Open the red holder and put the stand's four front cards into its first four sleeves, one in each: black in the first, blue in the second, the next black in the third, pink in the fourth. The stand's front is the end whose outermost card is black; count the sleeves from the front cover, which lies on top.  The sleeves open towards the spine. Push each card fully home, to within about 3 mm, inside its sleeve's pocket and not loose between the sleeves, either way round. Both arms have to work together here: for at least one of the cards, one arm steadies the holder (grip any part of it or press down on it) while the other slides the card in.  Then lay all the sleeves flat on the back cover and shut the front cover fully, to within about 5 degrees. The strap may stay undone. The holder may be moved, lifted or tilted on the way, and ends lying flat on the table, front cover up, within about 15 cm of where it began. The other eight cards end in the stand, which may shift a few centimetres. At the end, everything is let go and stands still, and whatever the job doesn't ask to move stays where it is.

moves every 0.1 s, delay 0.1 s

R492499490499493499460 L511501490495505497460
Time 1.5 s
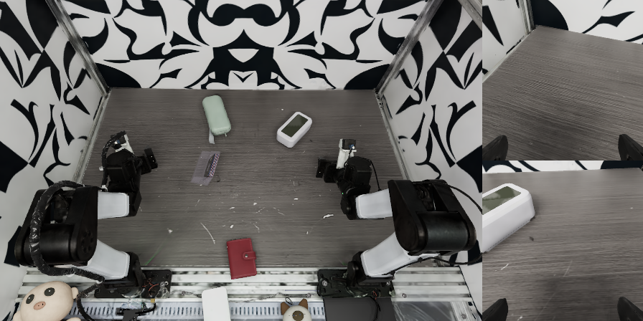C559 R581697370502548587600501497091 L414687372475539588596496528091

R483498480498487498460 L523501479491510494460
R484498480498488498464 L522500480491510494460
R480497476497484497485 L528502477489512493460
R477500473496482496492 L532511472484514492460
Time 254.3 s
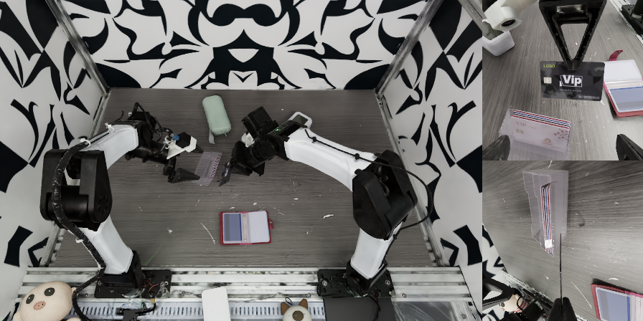C559 R495680347435576499575564483000 L473677349589545499499499400090

R496472489508489525500 L515495489502493490500
R495469490508490524500 L513493495503493490500
R495468491509490523500 L512493498503494491500
R500471488508491522500 L512495492502494492500
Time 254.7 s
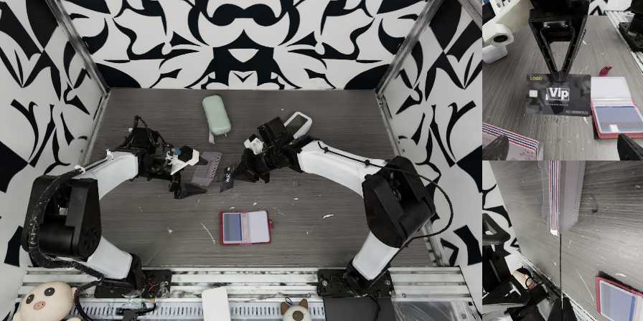C559 R496680343423564495564576489000 L476677342592539504505498400090

R501473491507492518500 L510493497503496493500
R500474491507493517500 L509492501504496494500
R500475490507493516500 L507492502504497495500
R502478489506493515500 L507494499503498496500
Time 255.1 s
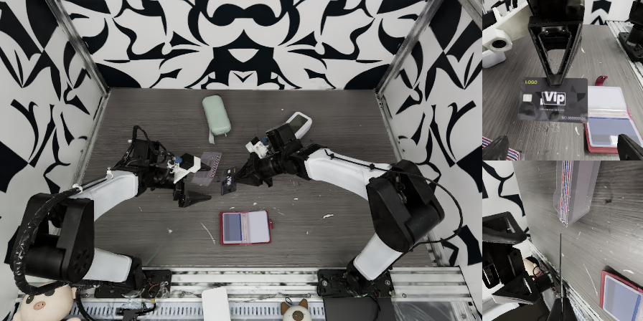C559 R498679340415553492553584493000 L480677337594533508510497401090

R502478490506494514500 L506494500503498497500
R502478492506494513500 L505495501503498497500
R502479491506495513500 L504496500503498498500
R502479491506495513500 L504497500503497498500
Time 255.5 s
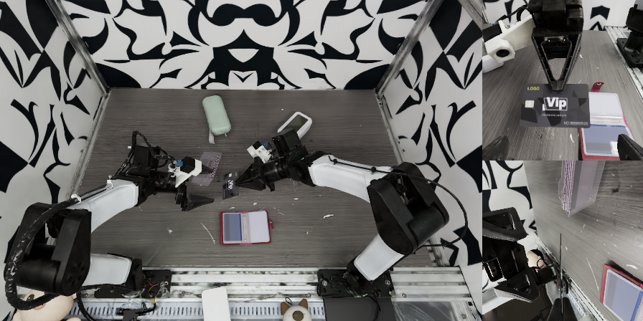C559 R499680337412546490547588495000 L481675335595530509510497401090

R502479493506496511500 L503497502503498499500
R500478496505496509500 L502498505503498499500
R499477499505497508500 L501499508503498500500
R499479498505498506500 L500500508503498500500
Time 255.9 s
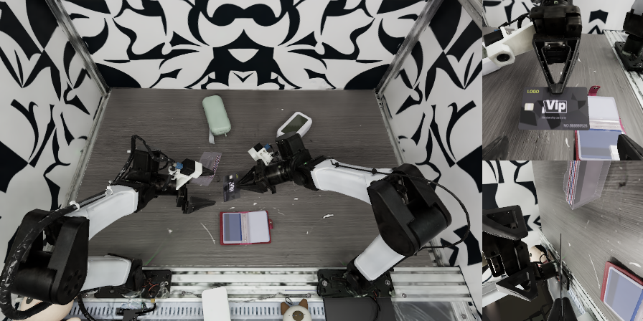C559 R500680336410543489543590497000 L482675333595529509511497401090

R499480498504498506500 L500501507502498501500
R500481498504498505500 L500502506502498501500
R500484498503498505500 L500502506
R500491499502499503500 L500502504
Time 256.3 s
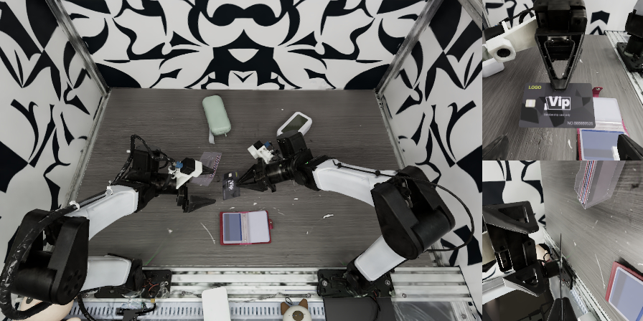C559 R499675336409539489539592501000 L482674335595528511512498401090

R500497499 L500503503
L500503501
L500503500
hold
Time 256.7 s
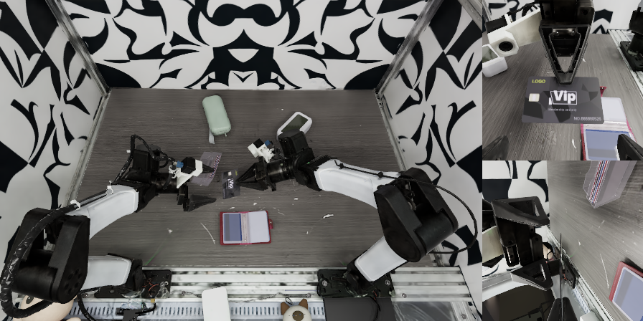C559 R499674336408538488538593502000 L482674335595529512513499401090

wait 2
L504501500501501499500
L509502501501502498500
L511502502502502497500
L511500503502501497500
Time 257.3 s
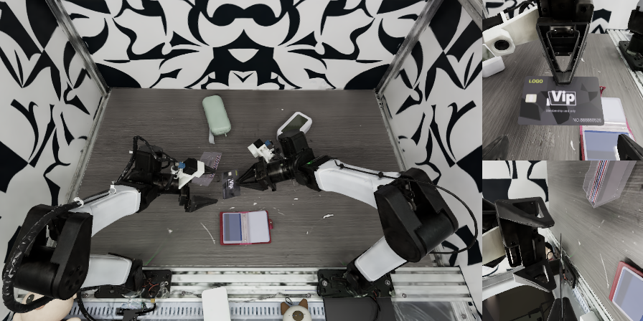C559 R499674336408538488538593502000 L484676335595529510511498401090

L507497504503500498500
L507496505503500499500
L507497505
L505498504
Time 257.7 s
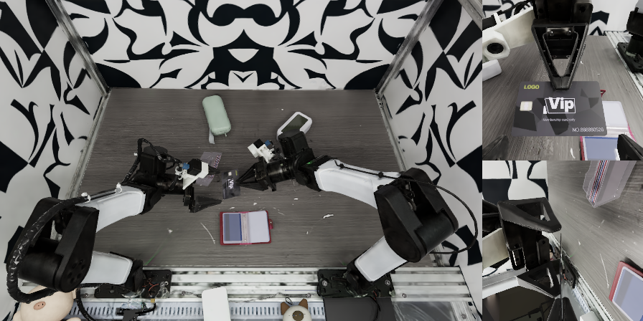C559 R499674336408538488538593502000 L487676335596527509510499400090

L506498504
L506498505
L506499504
L503498503
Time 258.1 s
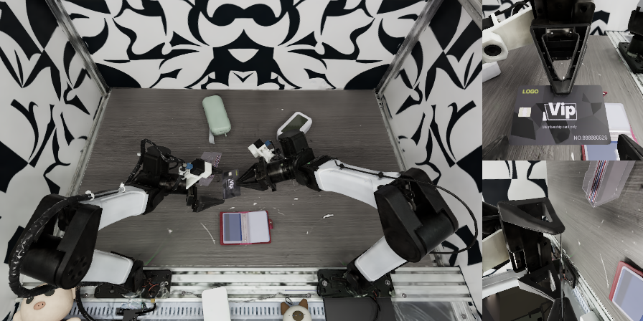C559 R499674336408538488538592501000 L489677335596527509510499400090

L501497503
L500497503
L500498503
L500498502
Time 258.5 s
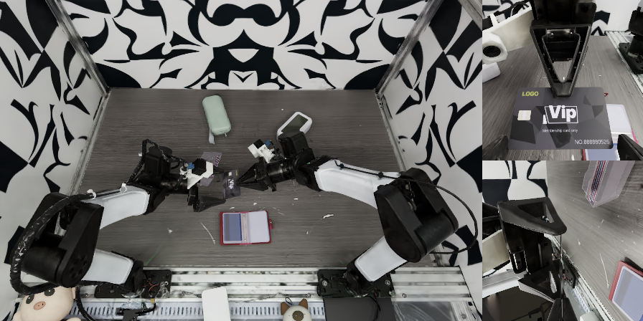C559 R499674336408538488538592501000 L489677336596527509510500400090

L500498502
L500498502
hold
hold
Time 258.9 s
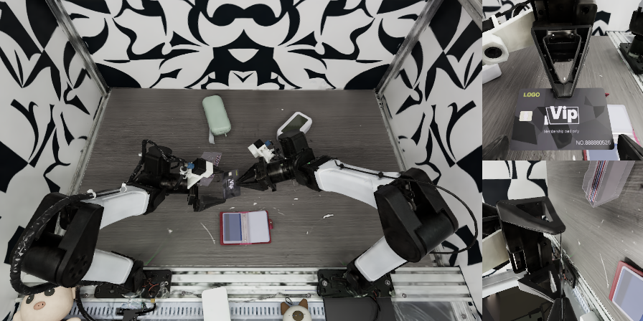C559 R499674336408538488538592501000 L489677336596527510510500401090

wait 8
L500499501500500499489
L500499501500500499489
L500499500500500500494
L500499500500500500495
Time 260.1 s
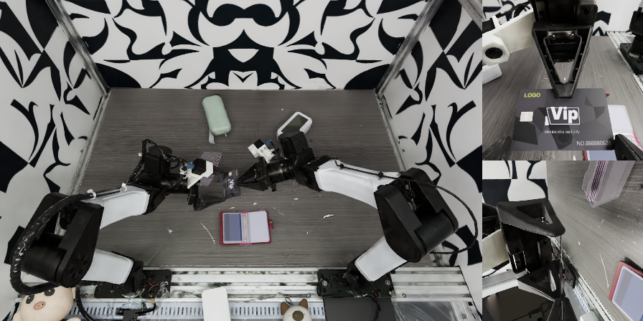C559 R499674336408538488538592501000 L489676336596527510510500401085

L500499500500500500495
L500499500500500500495
L500500500500500500505
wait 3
R500500501500500500518
R500500501500500500518
R500500500500500500513
hold
hold
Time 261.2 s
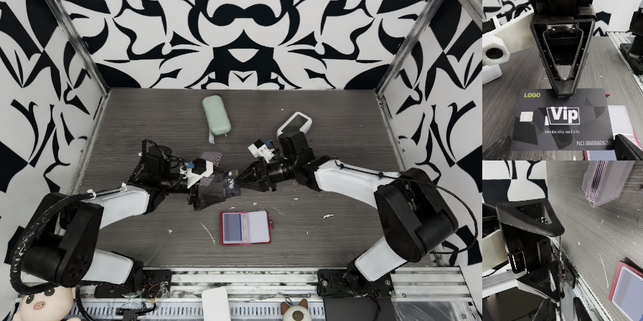C559 R499675336408538489538592501018 L489676336596527510510500401085

hold
R503498501
R507497501
R518493502
R527488503
R530499492501495495500 L499505492499499506500
R528513480501490490500 L497511485498498512500
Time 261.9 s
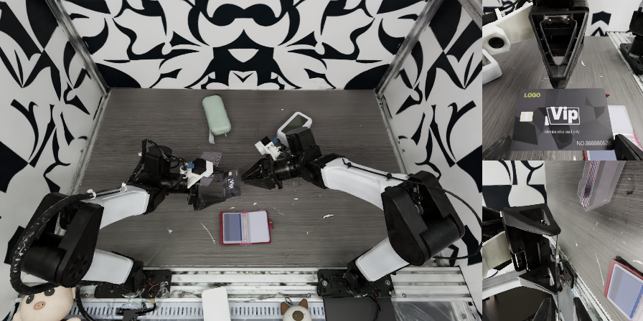C559 R505673338408539492539592501018 L489676336596527510510500401085

R519518475500489490500 L497510485498498512500
R521525470499488487500 L496513481497498516500
R525528470501488485500 L495518479496497519500
R529530470502487482500 L494519476495496522500
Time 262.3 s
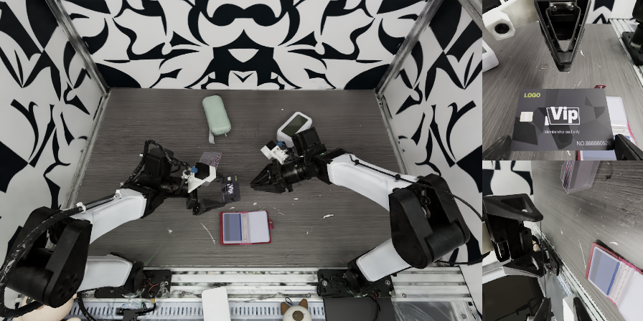C559 R511677333414548485548588507018 L489678332592538512512500401085

R532532469503487480500 L493519475495496524500
R529534472502489483500 L491519478495495524500
R524534476501491487500 L490519481495495522500
R521533479499493490500 L489518484495495519500
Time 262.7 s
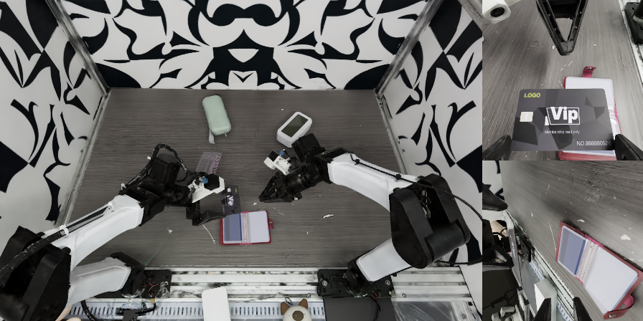C559 R518685327424562479560578518018 L489681325582555512514501401085

R516527482497496493500 L490514489496496514500
R511519487497497495500 L492514490497497511500
R508514489496498497500 L494513491498497509500
R506511491496499498500 L496513491498498508500
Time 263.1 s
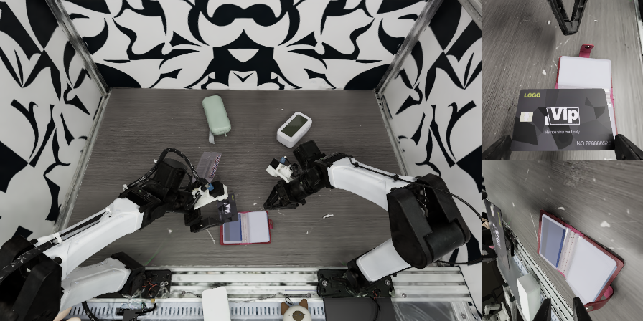C559 R522690324429567478563575522018 L487685321574566513517500401085

R505510491495499498500 L495513491498498506500
R505509491495499498500 L494514491497498506500
R505509492495500498500 L494515490497498506500
R505509492495500498500 L495516488497499506500
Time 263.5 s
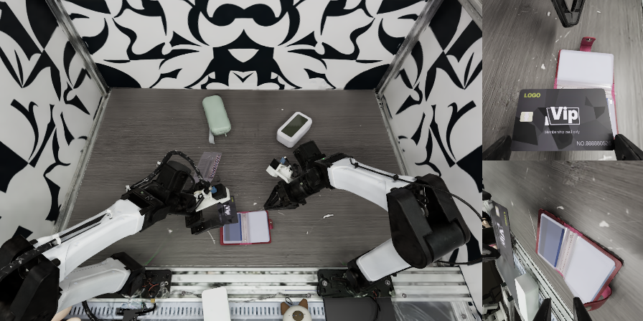C559 R522691323429567478563574523018 L487687321570570514518502402085

R504507493495500498500 L494517487497499506500
R502504495496500499500 L494515489497499504500
R500501498 L494511492497499503500
L496508493498499502500
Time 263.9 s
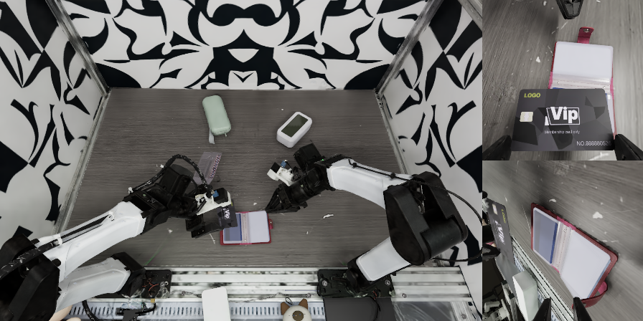C559 R523693322430567475564574520018 L486689319568572513518501402085

L496507494
L496507494
L497507494
L498505495
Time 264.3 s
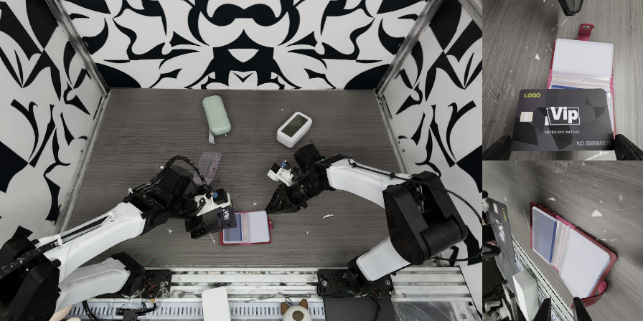C559 R523693322430567475564574520018 L485691318567573513519501402085

L499503497
L499501498
hold
hold
